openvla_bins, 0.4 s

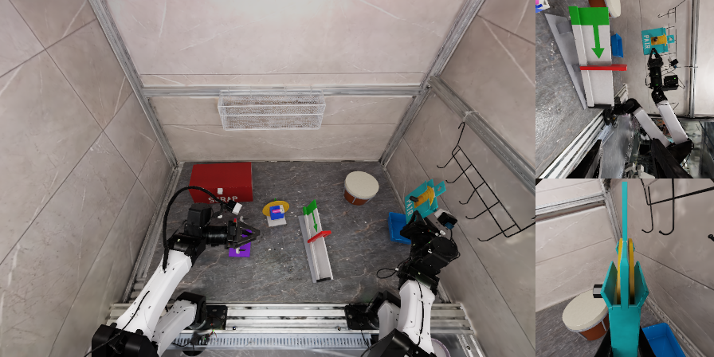R 515 126 750, 35 -69 63, 91 41 -5, 17. L -45 182 708, 96 7 27, 27 -49 -83, 45. Camera 901, 0 -64 -77

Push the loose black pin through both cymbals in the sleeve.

133 124 124 133 128 123 0 128 128 128 128 128 128 123
